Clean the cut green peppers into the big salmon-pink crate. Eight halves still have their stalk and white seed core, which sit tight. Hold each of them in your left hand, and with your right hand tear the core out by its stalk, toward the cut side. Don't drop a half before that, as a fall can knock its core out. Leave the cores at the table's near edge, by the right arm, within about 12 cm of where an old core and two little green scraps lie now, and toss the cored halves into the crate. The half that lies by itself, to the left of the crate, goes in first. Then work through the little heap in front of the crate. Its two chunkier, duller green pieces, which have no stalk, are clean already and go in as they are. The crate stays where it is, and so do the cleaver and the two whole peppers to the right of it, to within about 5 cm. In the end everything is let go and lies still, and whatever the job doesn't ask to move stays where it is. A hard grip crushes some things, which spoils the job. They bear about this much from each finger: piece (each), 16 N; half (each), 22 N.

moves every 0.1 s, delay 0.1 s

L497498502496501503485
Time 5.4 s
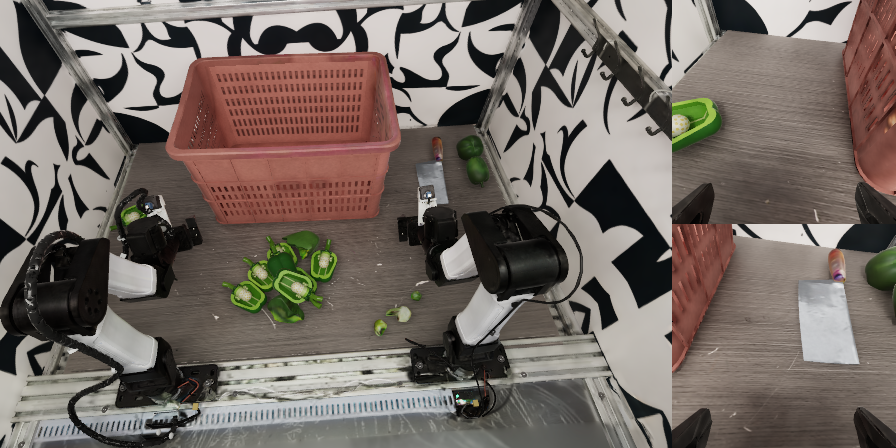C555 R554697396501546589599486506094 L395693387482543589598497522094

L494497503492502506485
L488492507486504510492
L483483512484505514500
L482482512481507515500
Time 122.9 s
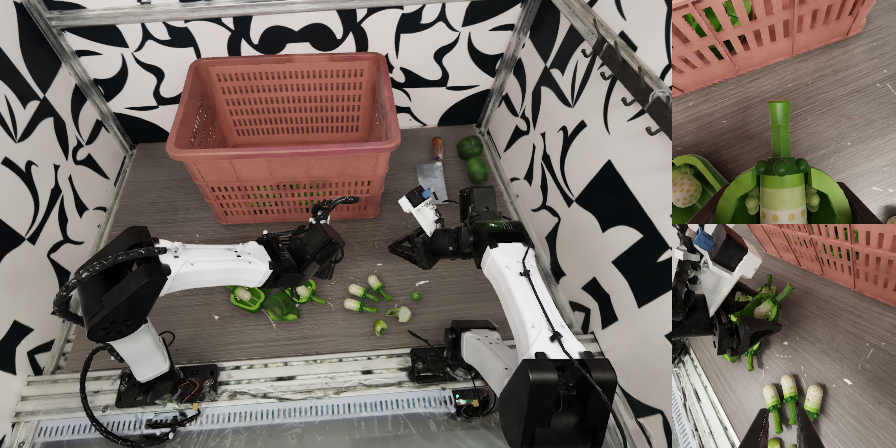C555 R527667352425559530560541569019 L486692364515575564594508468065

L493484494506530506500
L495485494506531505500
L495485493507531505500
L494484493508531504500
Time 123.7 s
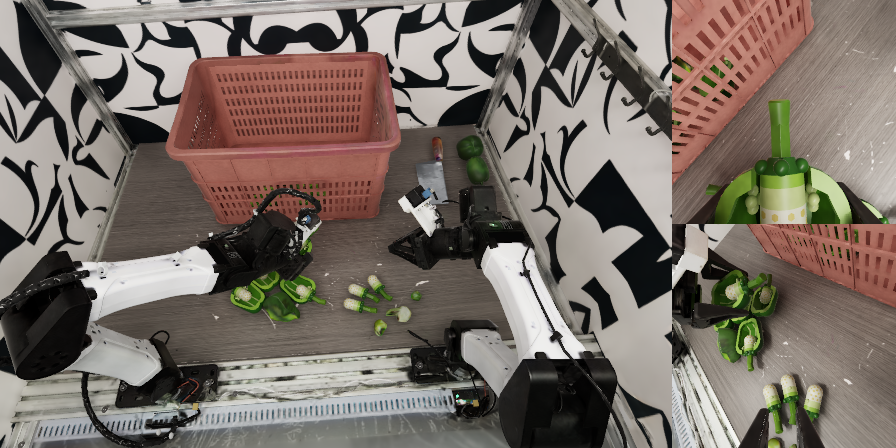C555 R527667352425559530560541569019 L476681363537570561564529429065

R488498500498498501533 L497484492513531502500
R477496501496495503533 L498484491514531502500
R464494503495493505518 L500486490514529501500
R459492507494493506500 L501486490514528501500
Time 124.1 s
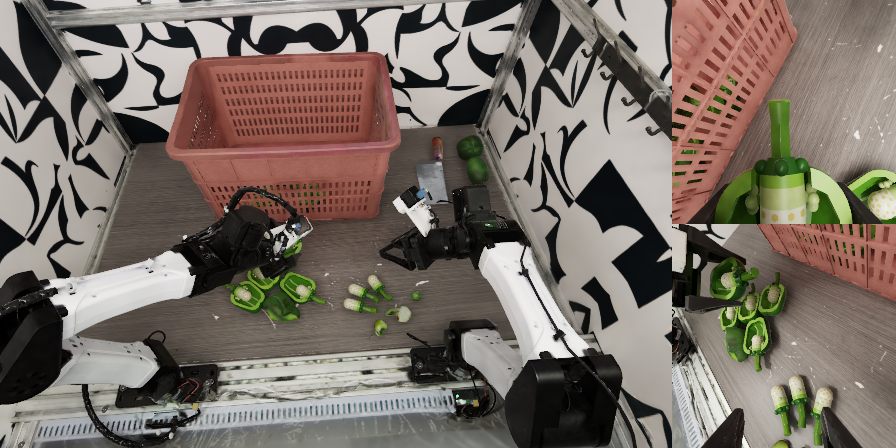C555 R522667350422558523555546570051 L472678362546566559544540420065

R463489511496496505500 L504487491512525500500
R462485513497497506500 L503487491512524499500
R459482515498497506500 L502486490512524499500
R461481514499496506500 L502487490512522498500
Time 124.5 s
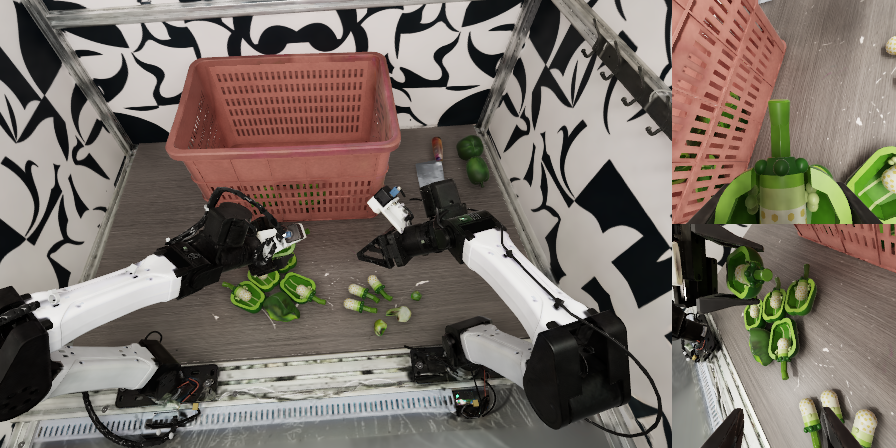C555 R509668350418556510547556569051 L470675361554563556528550418065

R459481515499496507500 L502486489513523498500
R460481515499496507500 L502488488512522498500
R460481513499496507500 L502488489512522498500
R471482511501497506500 L504490490509518497500
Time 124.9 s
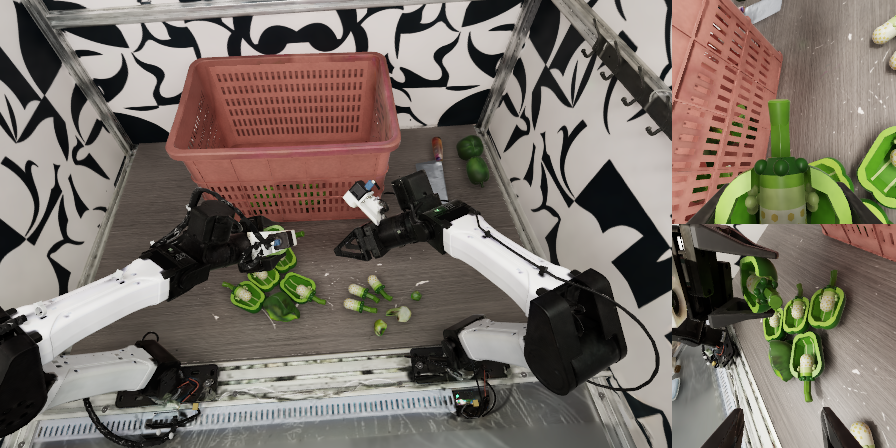C555 R498666351416554501540562567051 L467672361560559555515559421065

R475482509502498506500 L506491489508517496500
R477483508502497506500 L506493488507515496500
R476484507501496506500 L505492489507514496500
R478485507502496506500 L505491490507513496500
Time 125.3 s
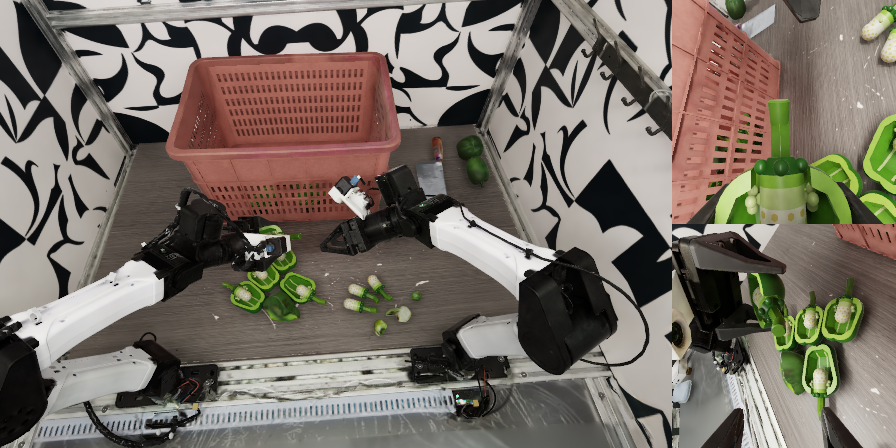C555 R492665352414552498538565566051 L466671360564557552507564423065

R480485505502496506500 L505491491506512496500
R481484503502496506500 L505493491505512496500
R482484503502496506500 L505494491504511496500
R483484503502496506500 L505494491504511495500
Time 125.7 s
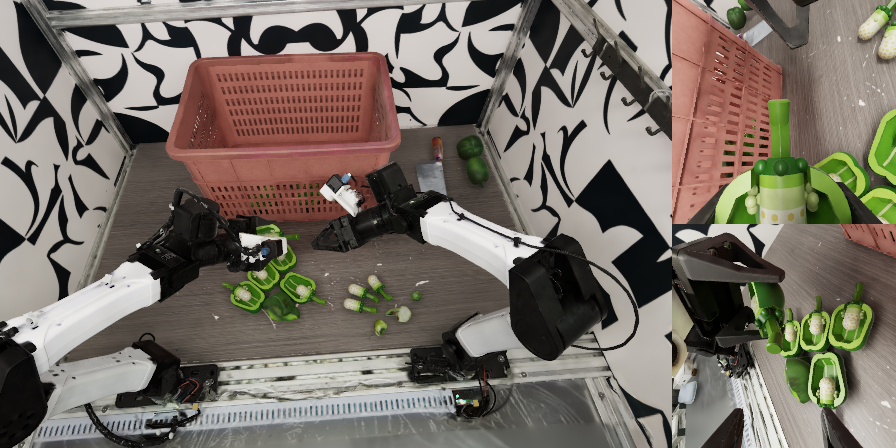C555 R488664353414551495536567565051 L465670360566555552503567426065

R483484502502496506500 L505494490504510495500
R485485502503496506500 L506495490503510495500
R488485502503497505500 L507495490503509495500
R490486502504497505500 L507495491502508495500
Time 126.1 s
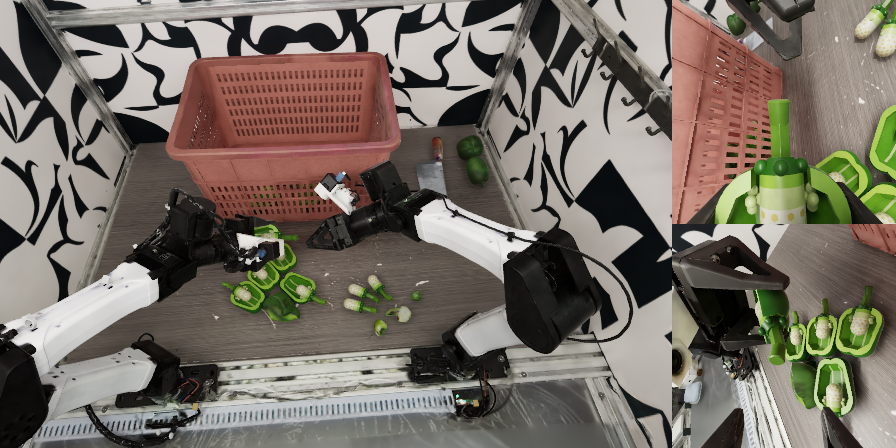C555 R486664353413549494534568565051 L465669360567554551500569427065

R491486502504497505500 L507495492501507495500
R491487501504497505500 L507495492501507495500
R492487501504497504500 L506495493501506496500
R493489501503498504500 L505496494501505497500
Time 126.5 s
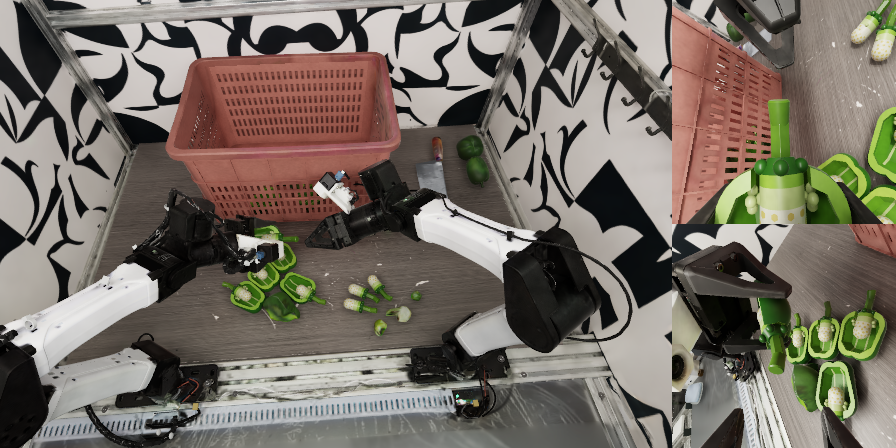C555 R485662353412548493532568566051 L466669359570552549499569428065

R496493501502499502500 L503497496501503498500
R498498501 L502499498
hold
hold
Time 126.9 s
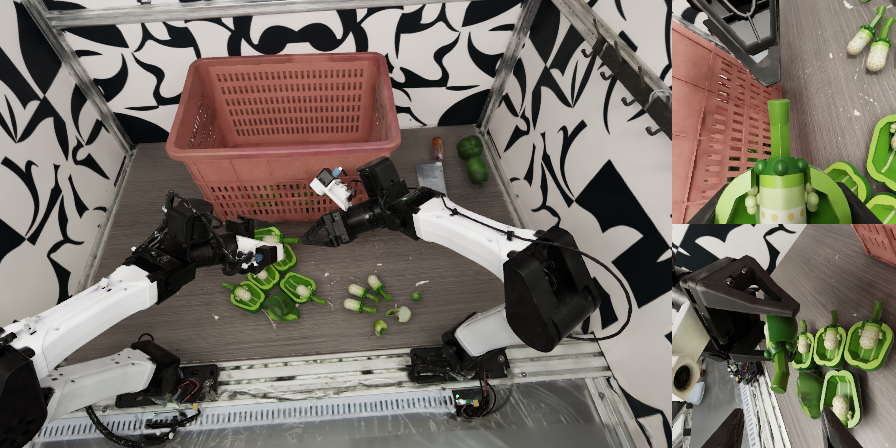C555 R484660353411546493530568567051 L467668358573550547498570429065

hold
hold
R493502500501497499500
R485505499501493498500
R481508499501494498500
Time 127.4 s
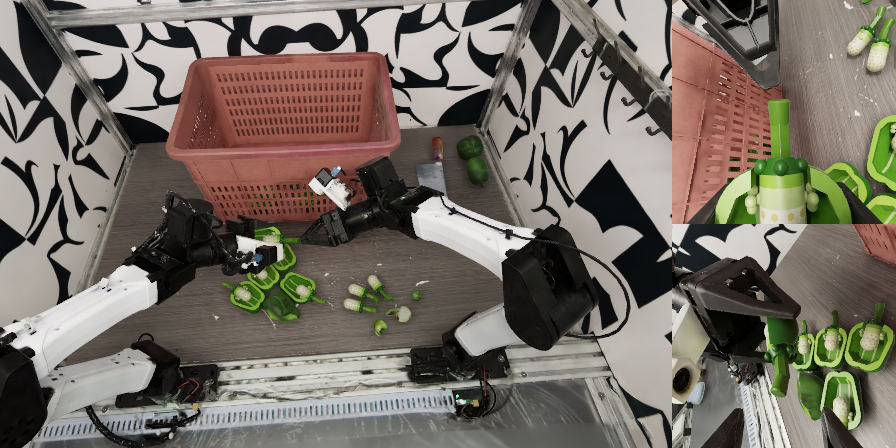C555 R482660354412546492529567568051 L467668358573550547498570429065

R483510497501496498500
R488510496
R489508500
R491509503
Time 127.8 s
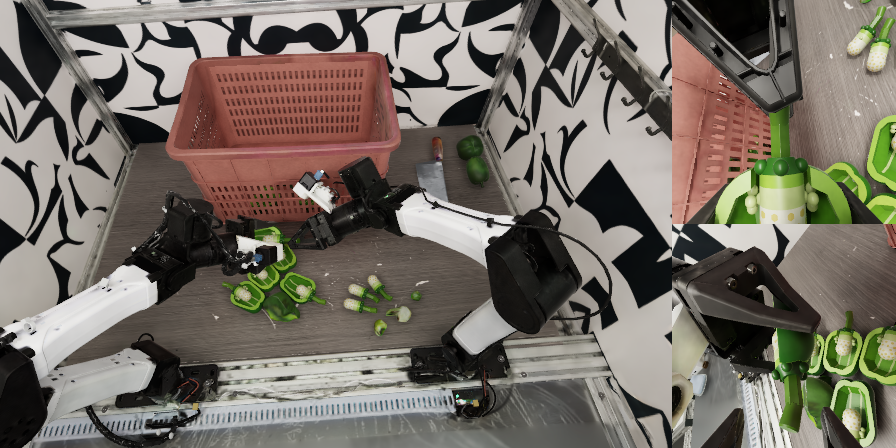C555 R476662351413546486524568570051 L467668358573550547498570429065

R495509505501503499500
R496509505501504498500
R496510505501504498500
R495512503501503497500
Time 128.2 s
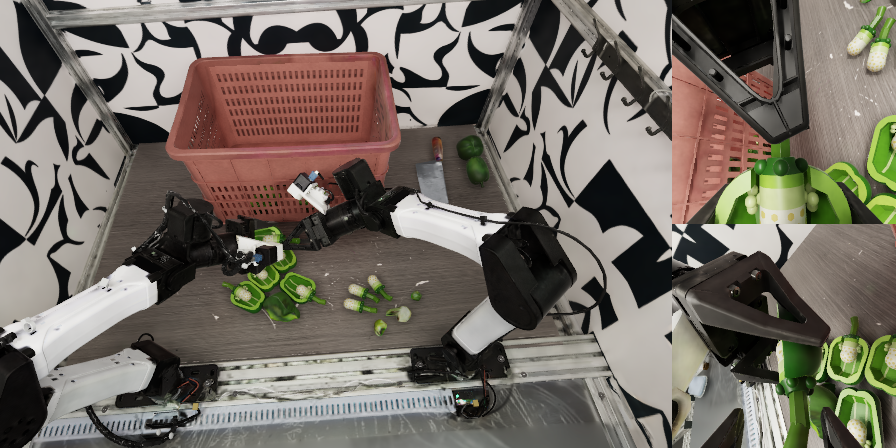C555 R473662351412545486523568570051 L467668358573550547498570429065

R495514503500503497500
R498512504500503497500
R500510505501504497500
R502508505501504498500
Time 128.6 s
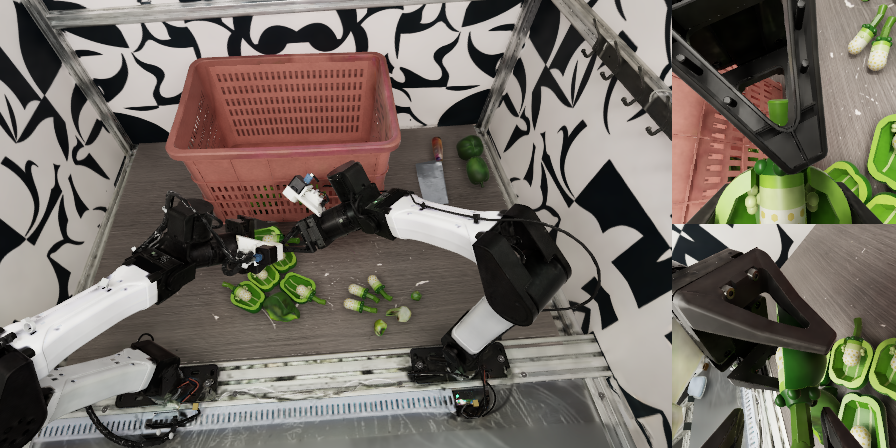C555 R471664351412545485523568570051 L467668358572550548499570429065

R502508504501503498500
R502508503501503497500
R503509503500503497500
R503509502500503497500
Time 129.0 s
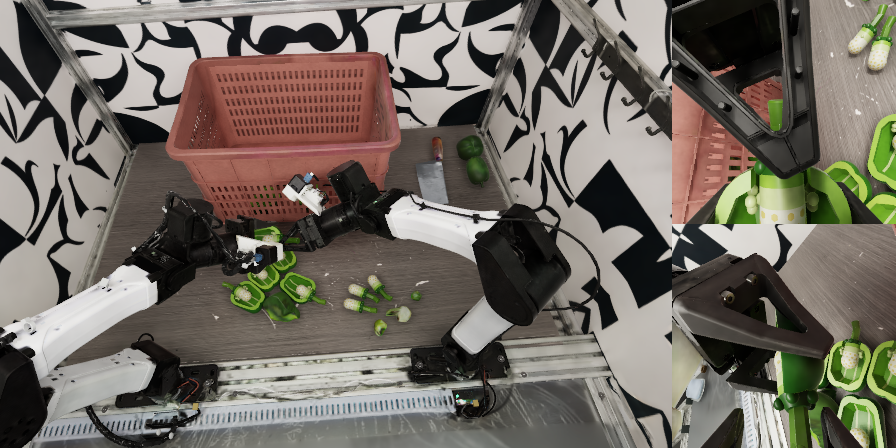C555 R471663352412545487524567570051 L467668358572550548499570429065

R503508501
R502506500
R501503500
hold
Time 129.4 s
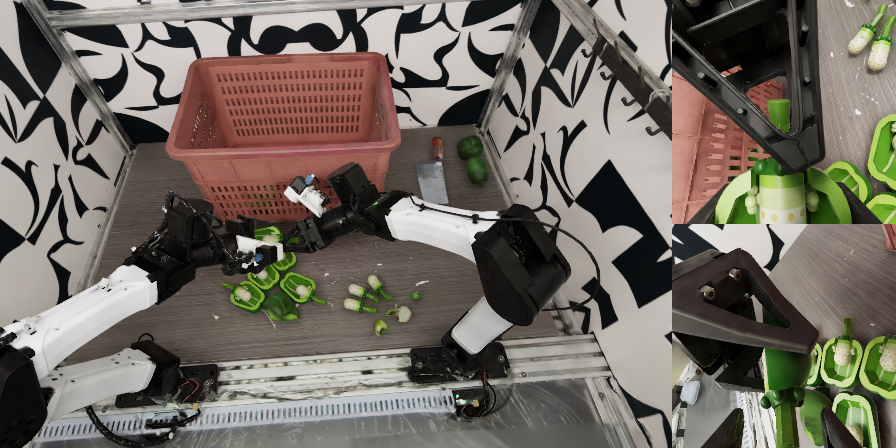C555 R472665352413547489527566570051 L467668358572550548499570429065

hold
hold
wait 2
R500500499500499500460
R500500499500499500460
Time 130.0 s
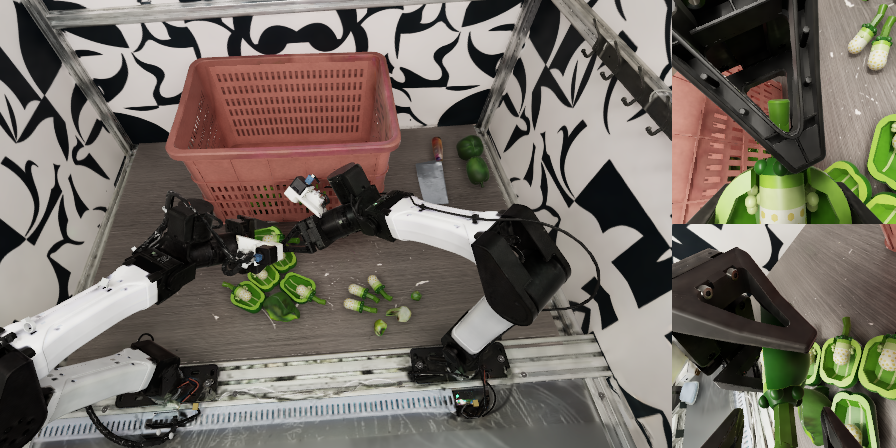C555 R472666352413548489527566570042 L467668358572550548499570429065

R500500499500499500467
R500500499500499500487
R500500499500499500488
R500500499500499500488
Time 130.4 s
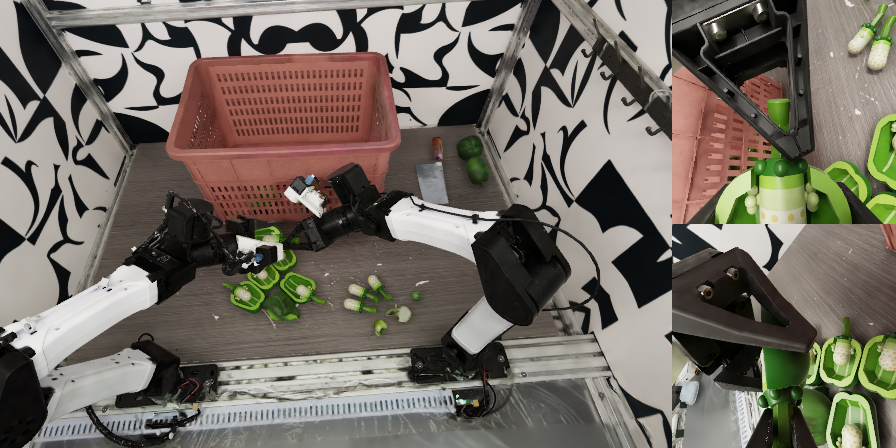C555 R472666352413548489527566570012 L467668358572550548499570429065

R500500499500499500488
R500497497493497504490
R500495495486494507490
R500493493479491511490
R500488491475489513490 L501497501
R500484489473488513490 L501495502
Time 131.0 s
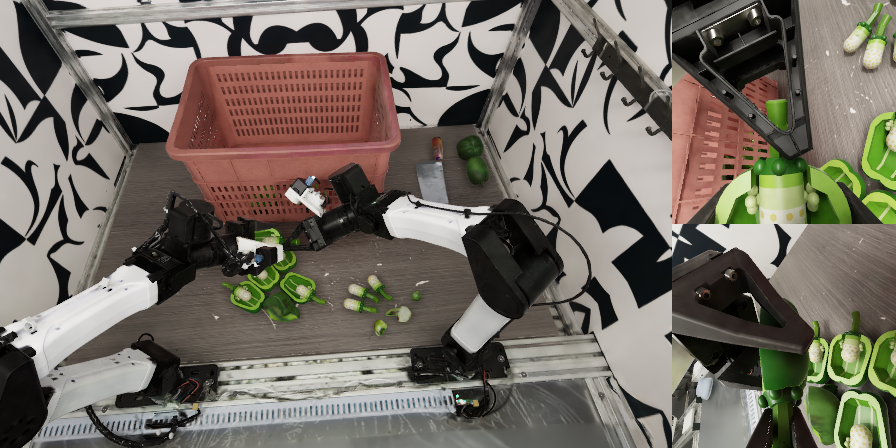C555 R472667352411541479521576561012 L466669357572552547498568427065

R501481488471487513490 L501494502
R500479486471485513490 L501494503503500499500
R500477486471484514490 L501494502503501499500
R500478487479486511490 L501494503
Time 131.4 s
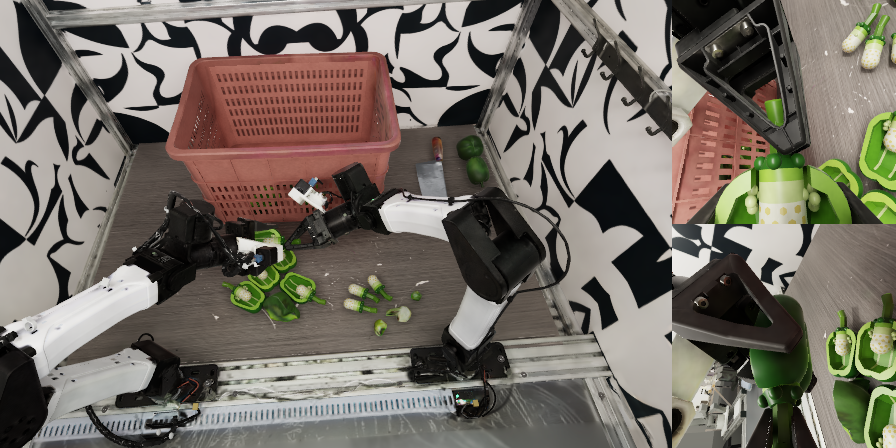C555 R472666351410527464511591540012 L466669357572552546498568427065

R500479487487488509490 L501494502
R501481490493492507490 L501495502
R501484493495494505490 L501496502
R501487495497495504490 L500497502
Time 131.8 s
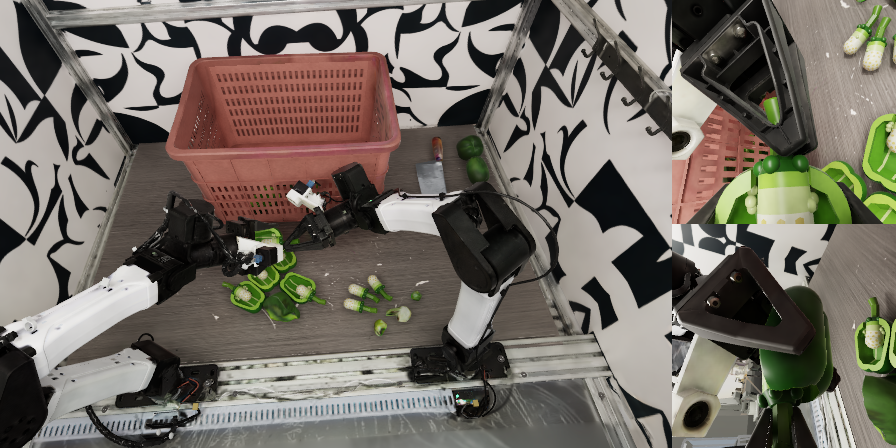C555 R472663349412518457504595532012 L467668358573550547498570428065

R501491495497496503490
R501492496498497502490
R500494499
R499496501
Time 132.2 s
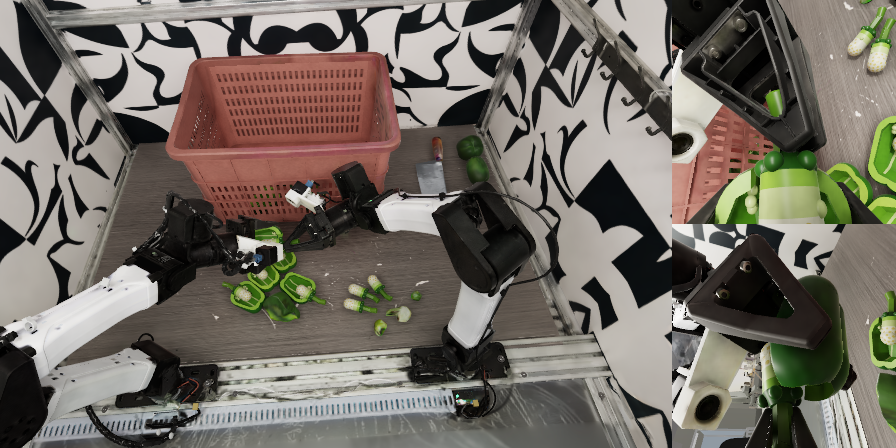C555 R472662348413515453501596529012 L467668358573549547498571429065

R499498502 L499501500
L499502499
L499502499
L499502499
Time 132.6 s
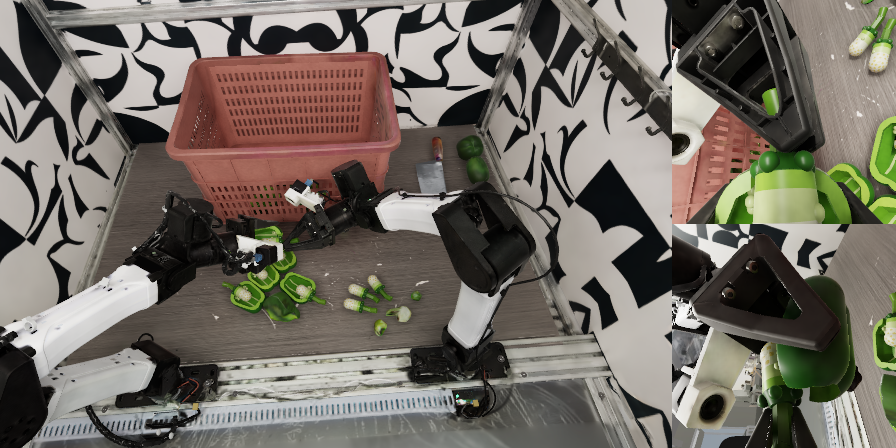C555 R472661348413514452500596529012 L467667358573549548498571429065

L499502499
L499502499
L499502499
hold
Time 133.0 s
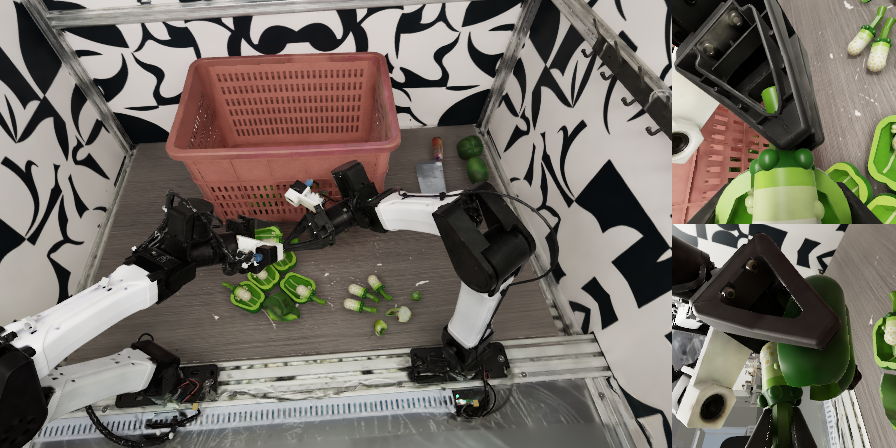C555 R472661348413514452500596528012 L467668358573550547498570429065

hold
hold
hold
R510499500507502499490
R520497498513504498490
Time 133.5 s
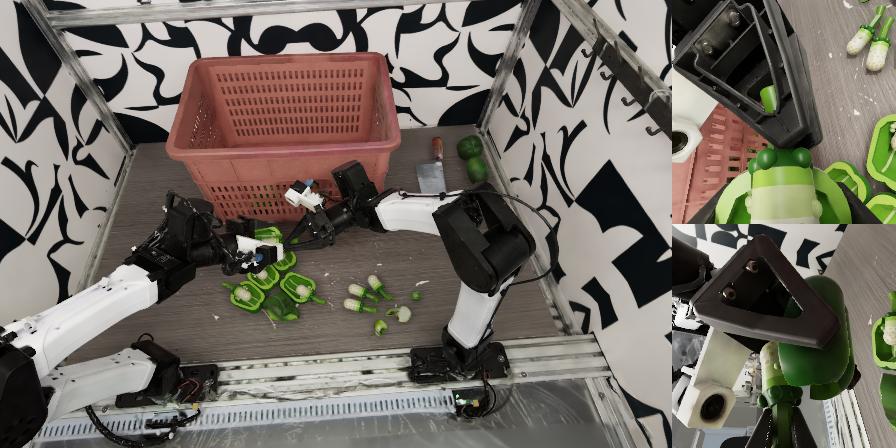C555 R472662348413515453501596529012 L467668358573550547498570429065

R532495496520505496490
R540495496525506495490
R539503494523508491490 L500487503497497499500
R535514490520509487490 L500474507495494499500
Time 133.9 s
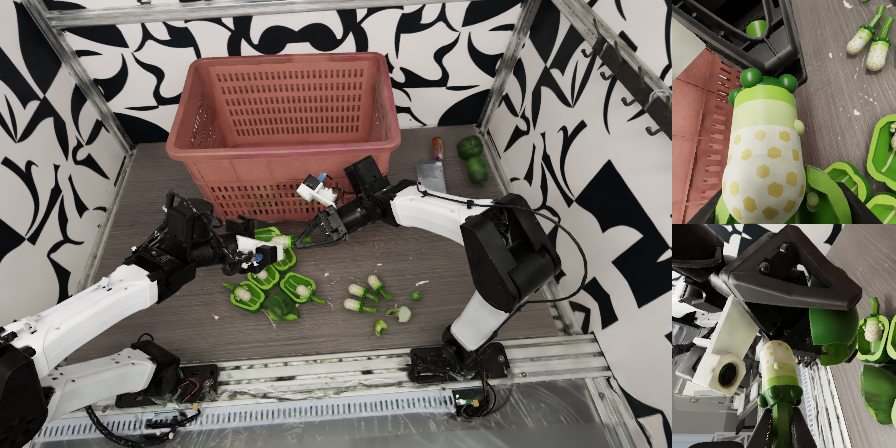C555 R481657347411527463505586551012 L467668358572551547498569428065

R527523486513511485490 L500460511494490498500
R522530486508513484490 L499455512492489498500
R517532489505514484490 L498460510489488498500
R511525496502511488490 L498480504489491500500
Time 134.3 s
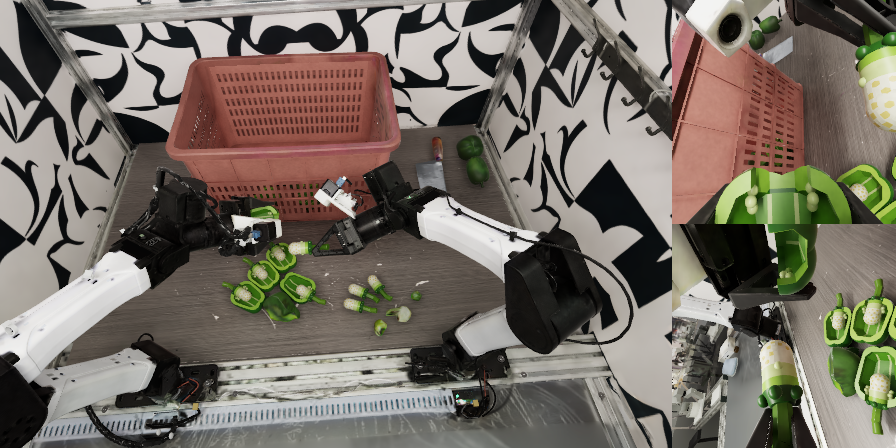C555 R489661343412542478520576562012 L466651363569548553508569428065

R508522497502511489490 L498485504488491500500
R509522497503513489490 L499485505487490501500
R511524492504514488490 L500473508487489500500
R508518496503511492490 L501477505491492499500
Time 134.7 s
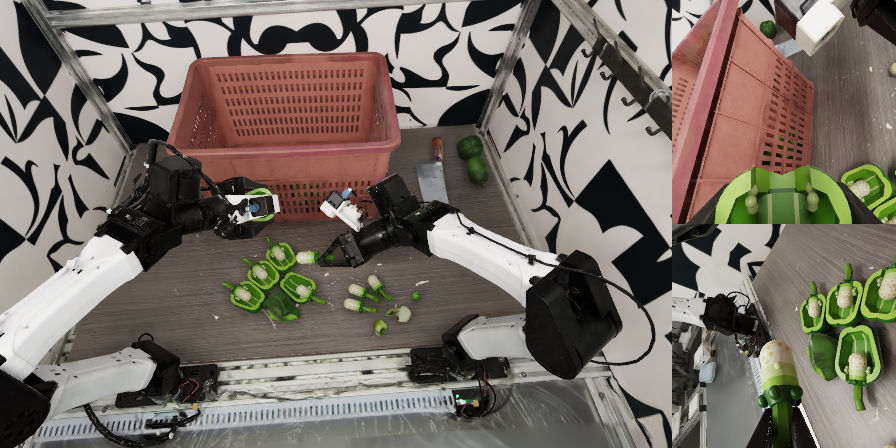C555 R491665340415551486532571563012 L465644365565552555514563424065

R508517499504512492490 L500478504491491499500
R508520500504514491490 L500481505489491499500
R510523495505515489490 L501471508488489499500
R508517499504513492490 L502478506491492499500
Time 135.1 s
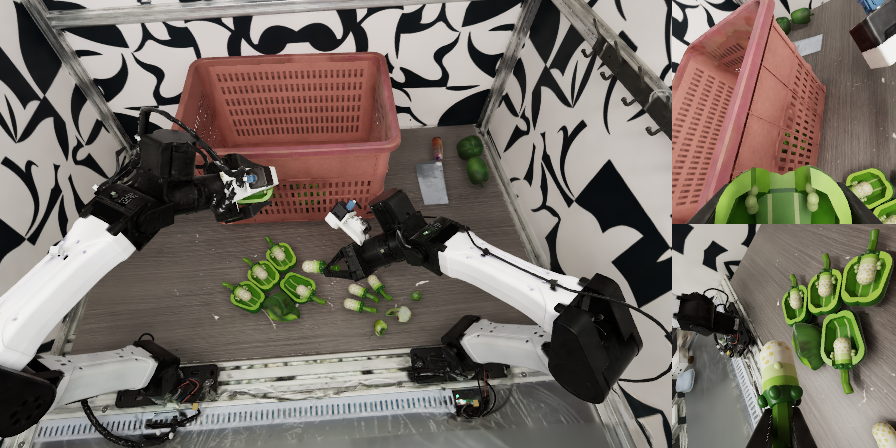C555 R494668337419558497543564564012 L465633368561553558523559422065

R509517502504514492490 L501480507491490499500
R510521502504516491490 L500483509489489499500
R512524497505517489490 L501475515488487498500
R514524497507519488490 L501473522488484496500
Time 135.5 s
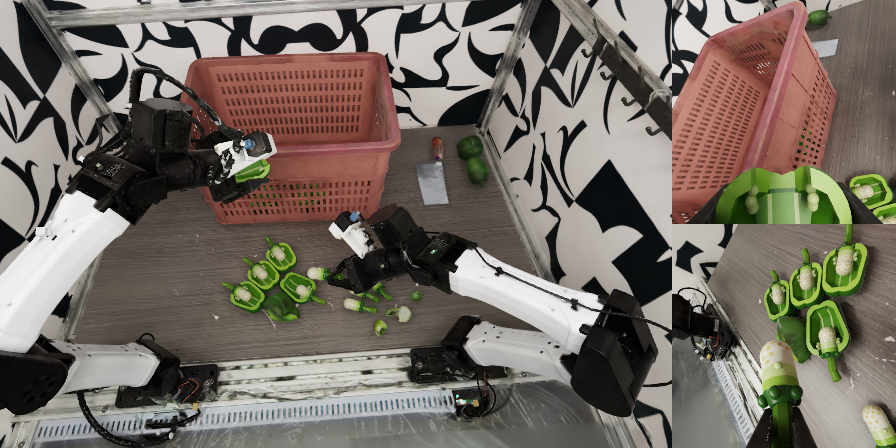C555 R496672333424565509555555563012 L465620373556555562534553422065

R516525499507522487490 L500477526487482496500
R516524502506521488490 L499488523488484497500
R518526503507523487490 L498500530487483497500
R520526503508524487490 L497507534487482497500
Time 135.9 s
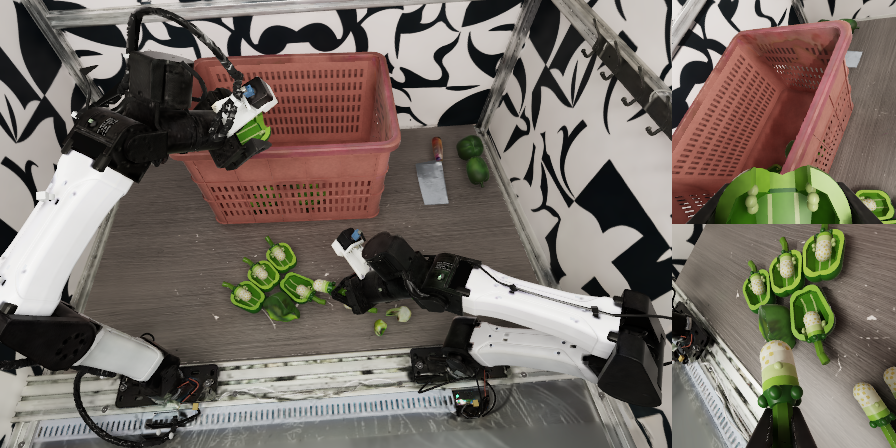C555 R499676329433571523567543560012 L466610381550557565548545424065

R518523503507522489490 L497507533489484497500
R520521505508523490490 L496513536490484496500
R520520507509524490490 L496518537491484496500
R519520504510523490490 L497519540492484495500
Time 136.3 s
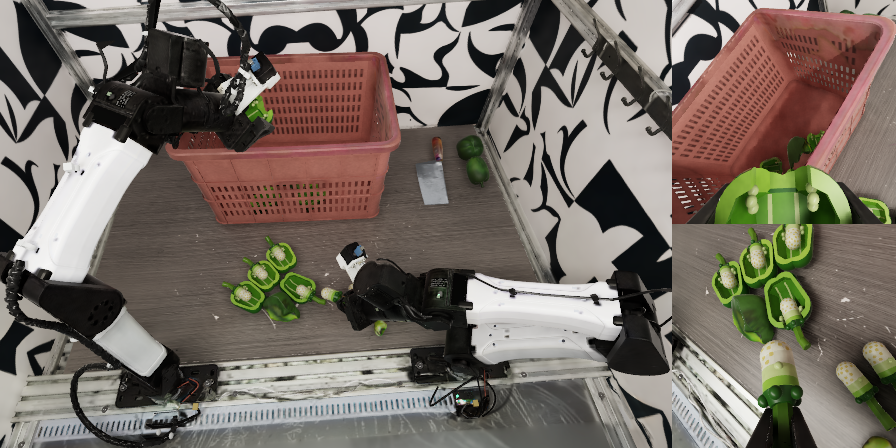C555 R501680326443575534576534555012 L465612391543560567559537428065

R521522505510523489490 L499522544493484495500
R522521506511524489490 L499525544494484495500
R521517506512524491490 L499525544496485495500
R516509509510520495490 L500515533499489495500
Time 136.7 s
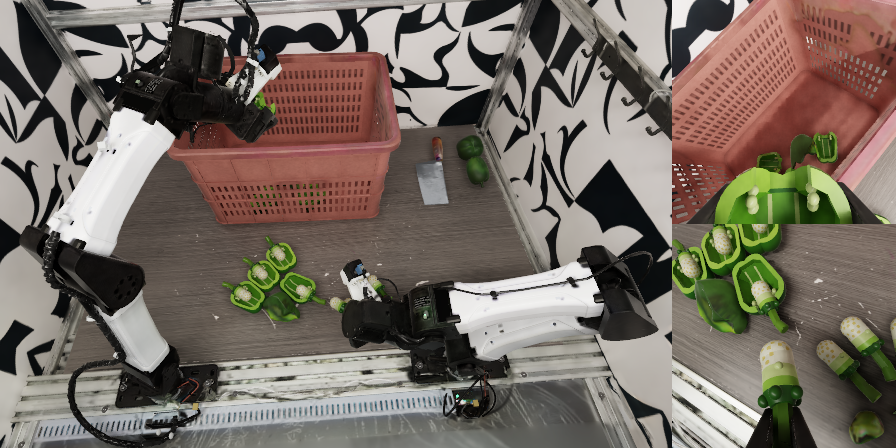C555 R505687322458578545586519547012 L463620403535565567570529435065

R514504509511520496490 L501512534500489495500
R513502507512520497490 L501511537501488494500
R513505503513519494490 L501515545501487494500
R514505506511516495490 L501515536500489495500
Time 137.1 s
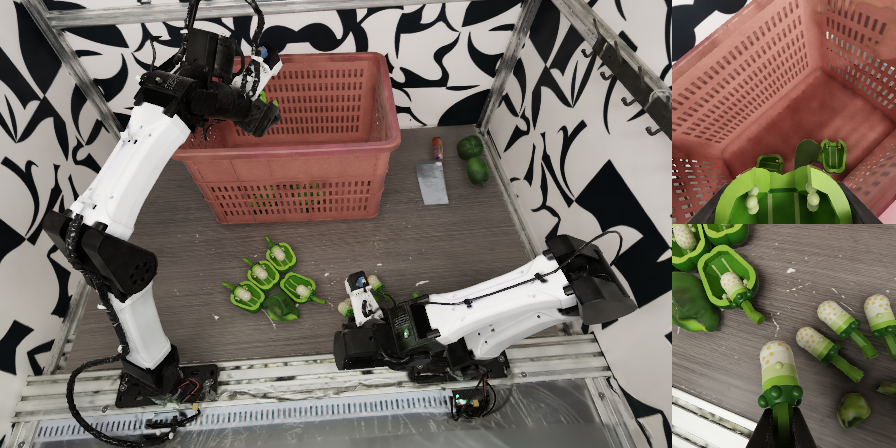C555 R508691319472578556593508535012 L462625413530565570578525443065

R517509508512517495490 L501510524501493497500
R517512506514518495490 L501502511502496498500
R514520505513514495490 L502494507503498498500
R513522508511510497490 L502495506503498498500
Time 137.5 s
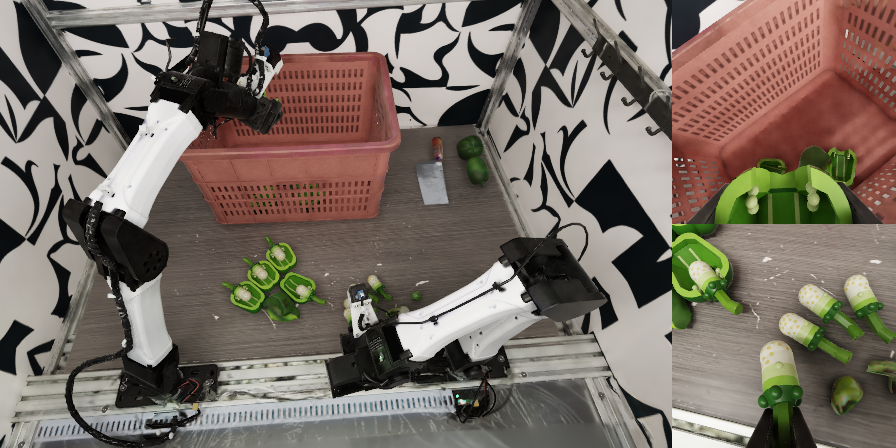C555 R510696318483577562597500526012 L462629418528566570581523446065

R512517511509507502490 L502495505503498498500
R510515512508505503490 L502497504
R510515510508503500490 L502499503
R509513510508503499490 L501501501
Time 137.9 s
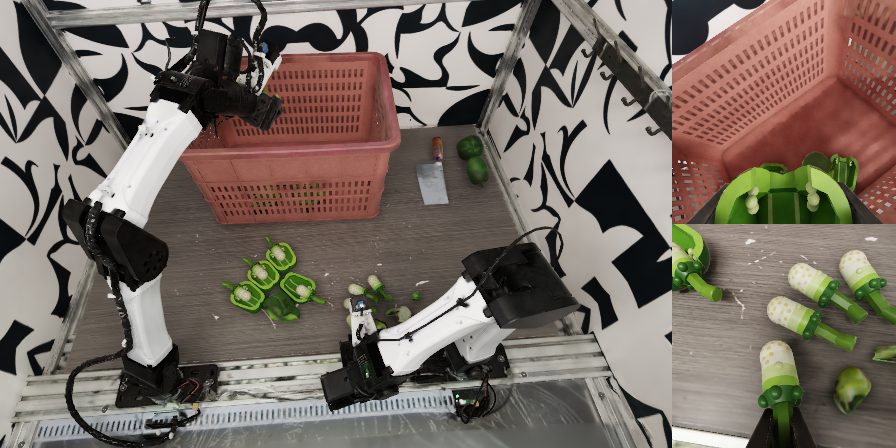C555 R510702317487576564598500520012 L462627419527564572583523449065

R509511509508502499490 L501503500
R510510510508502499490 L501504499
R512509510508501498490 L501504499
R513512509507502498490 L500504499
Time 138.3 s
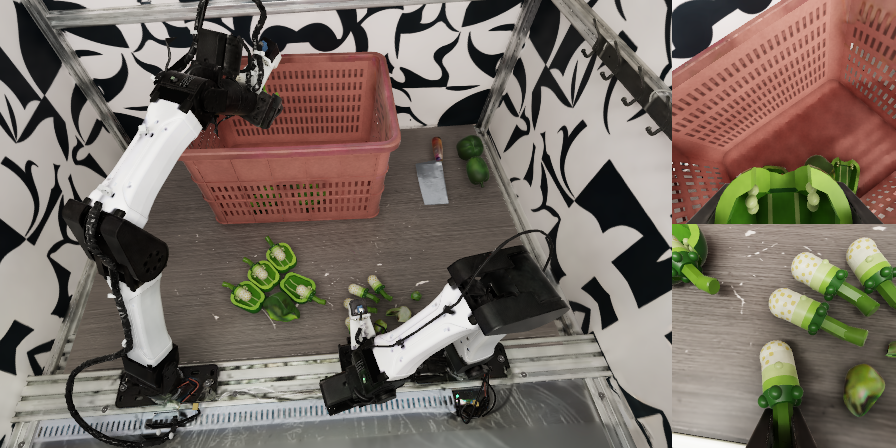C555 R510705317486574565598501520012 L462627420527563573583523449065

R513512508506502497490 L499504499
R515512508505502496490 L499504499
R515511508503503496490 L500502499
R516511507502503496514 L501499499500501500528
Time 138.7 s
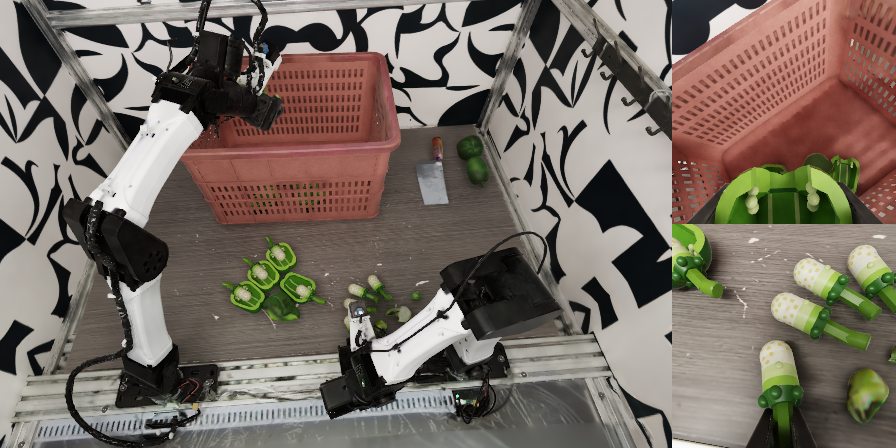C555 R509705318485572568598501520012 L462628419527564572583523449065

R516511507502503496507 L500498499500500500528
R516510507502502496505 L500498499500500500517
R514505507503502496500
R507500505502501498500
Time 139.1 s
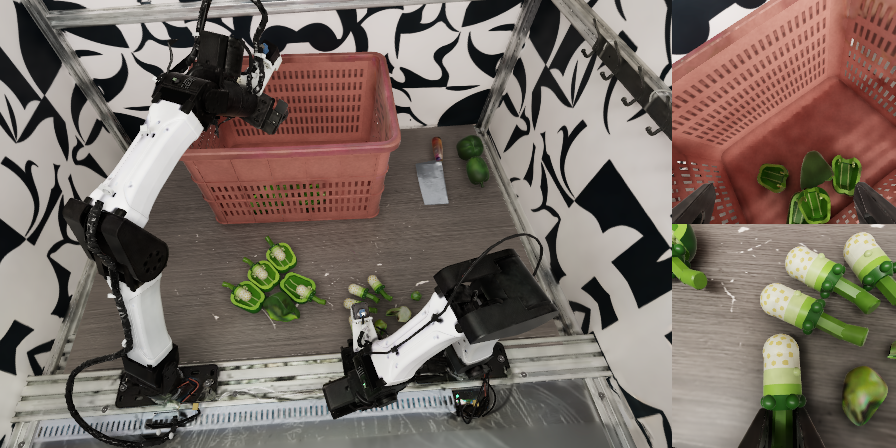C555 R512708318487572568598499519019 L462628420527564572583523449092

R503498503
R503498503
R503498503
R503498503
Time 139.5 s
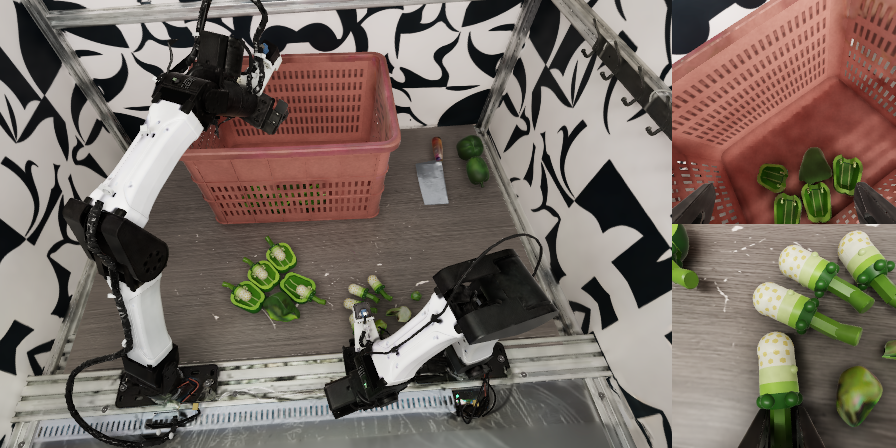C555 R512709318487572568598500519019 L462628420527564572583523449092

R502498503
R502498502
R501499502
hold
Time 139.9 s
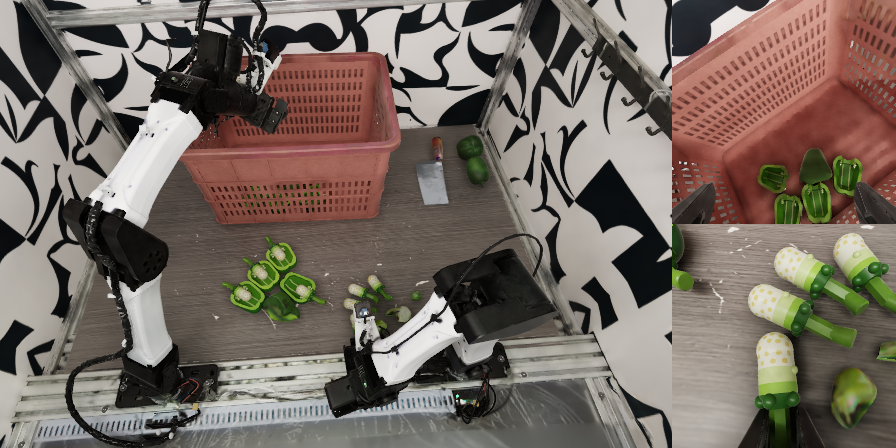C555 R513708319489572569598498518019 L462628419527563572583523449092

hold
R498499500
R498499500
hold
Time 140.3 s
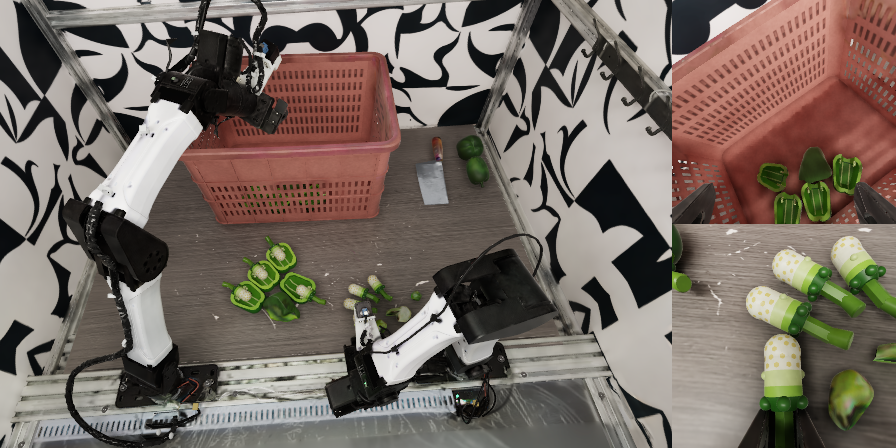C555 R513708319489571569598498518019 L462628419527564572583523449092

hold
R498485500 L499497489501503504481
R497471500 L499493477502506508481
R499461505499498503500 L498489463503509512489
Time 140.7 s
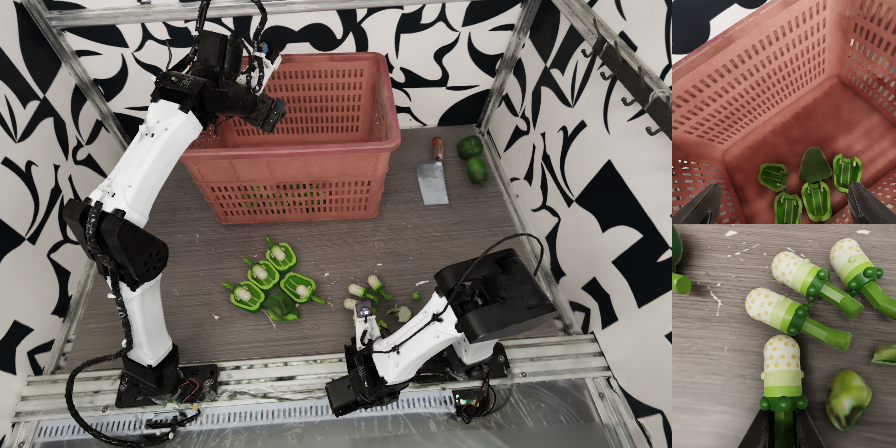C555 R513706319489571569598498518019 L462628419526564572582524449074

R500458510499495505500 L498484452504512515500
R506463514499493504500 L497481451504512515500
R511470519499489504500 L495483452504512516500
R515477523498486504500 L494491453503512518500
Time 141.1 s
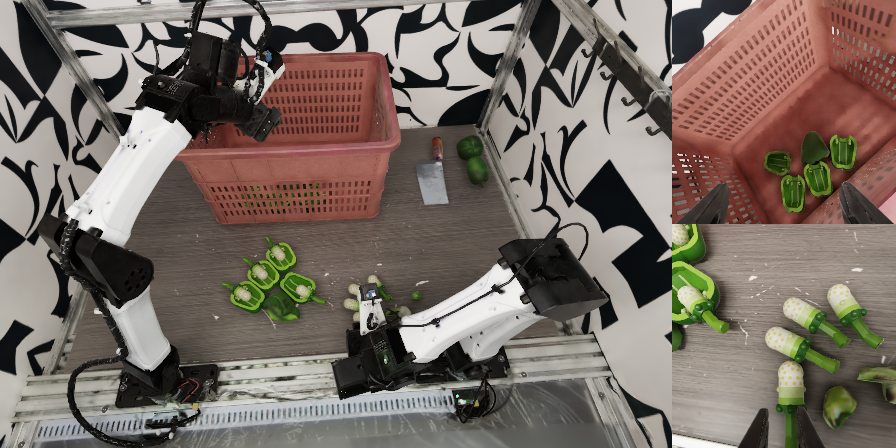C555 R512694322479571567597509520019 L462622407527564572574534442074

R514482522498485504500 L494500456501512518500
R508482519496482506500 L495504454501513519500
R502481517494478508500 L494505453502514520500
R498485512494478507500 L494507460502512518500
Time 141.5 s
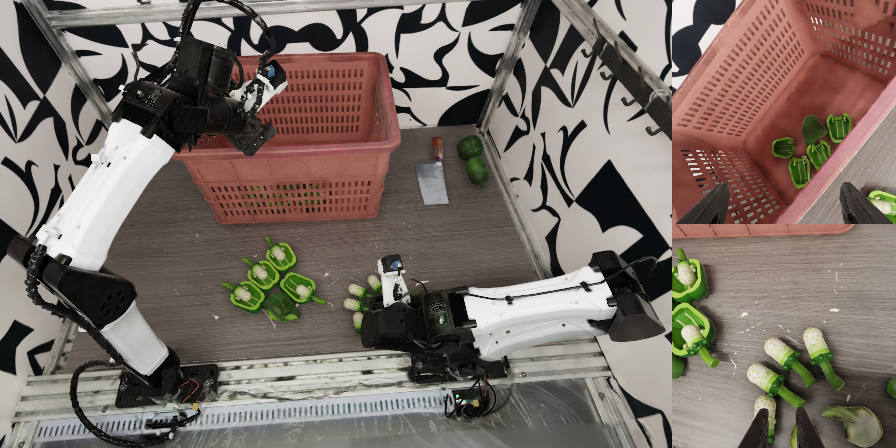C555 R521686333470569565595518525019 L462618393525566571561546435074

R493480510495473510500 L494509460502512518500
R489477510495468512500 L494513460503513519500
R485477508496471514500 L495515466501511517500
R479469508498466518500 L494519465502512518500
